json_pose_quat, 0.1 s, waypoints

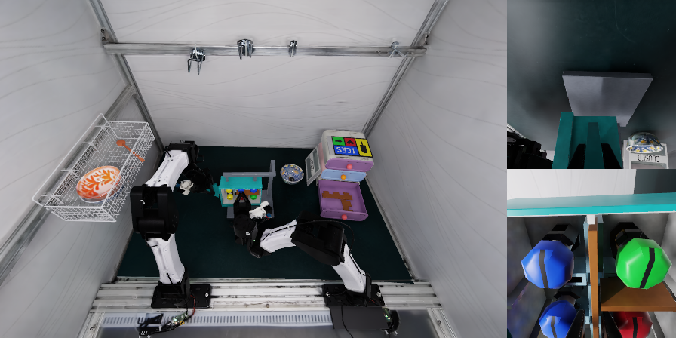R 334 99 153, 100 6 -1, -1 4 -100, 15. L 359 226 145, -4 -43 -90, 100 1 -4, 10. Camera -125 64 865, 64 -2 -76, -1 -100 1
{"right": {"position": [0.334, 0.099, 0.153], "rotation": [0.520, -0.507, 0.499, -0.473], "gripper": 0.015}, "left": {"position": [0.359, 0.226, 0.145], "rotation": [0.140, 0.683, 0.697, -0.169], "gripper": 0.010}}

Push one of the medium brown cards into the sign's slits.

{"right": {"position": [0.318, 0.099, 0.153], "rotation": [0.507, -0.516, 0.497, -0.480], "gripper": 0.016}, "left": {"position": [0.364, 0.225, 0.145], "rotation": [0.149, 0.689, 0.692, -0.158], "gripper": 0.000}}
